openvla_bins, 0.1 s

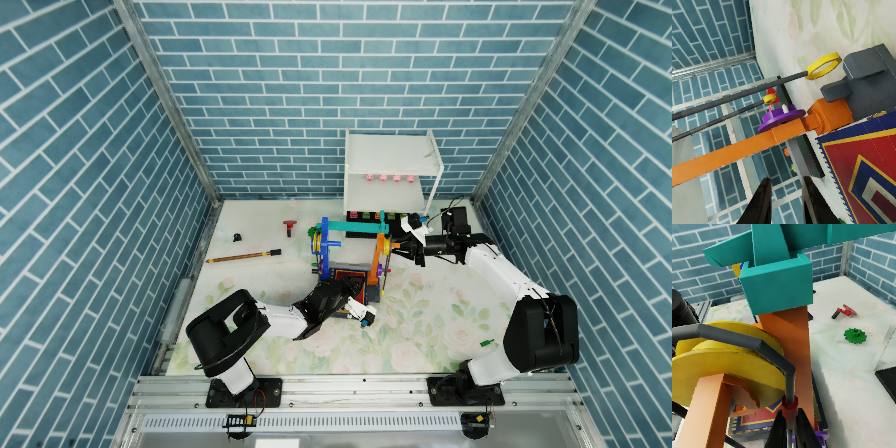R 163 70 801, -94 9 32, 18 -67 72, 8. L 76 179 866, 67 -31 68, -36 66 66, 23. Camera 892, 0 -63 -78

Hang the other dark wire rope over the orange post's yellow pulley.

128 128 128 128 128 128 0 128 128 128 128 128 128 65
